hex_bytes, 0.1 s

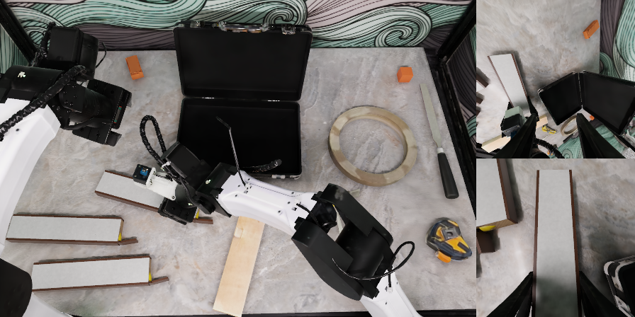R -152 816 303, -54 83 16, 28 -1 96, 58. L -223 627 398, 15 91 39, 32 -42 85, 55. Camera 840, 0 89 45, 100 0 0

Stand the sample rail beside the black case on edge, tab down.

8247F479F8057E0803CDE80080080080080080069C
